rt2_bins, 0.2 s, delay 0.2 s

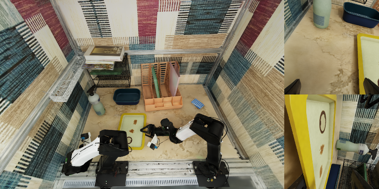R 207 107 71, 13 95 -29, -2 29 96, 64. L 127 409 119, 88 1 -48, 11 -98 19, 92. Camera -160 91 882, 66 3 -75, 1 -100 -3

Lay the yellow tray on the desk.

0 128 128 128 128 127 128 73 128 128 128 128 128 128 0
